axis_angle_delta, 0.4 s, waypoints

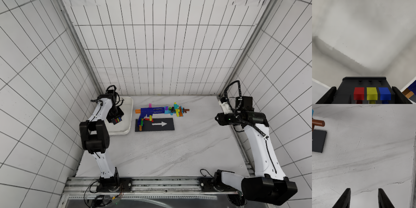R 300 -317 270, 57 11 -82, 17 -98 -1, 35. L 386 345 134, 11 7 -99, 61 -79 1, 65. Camera -120 61 893, 65 0 -76, 0 -100 0

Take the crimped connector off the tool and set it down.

right position: 0.0 0.0 0.0; gripper: 3.6
left position: 3.9 0.7 -3.1; rotation: 0.21 0.00 0.98 32.4; gripper: 2.3
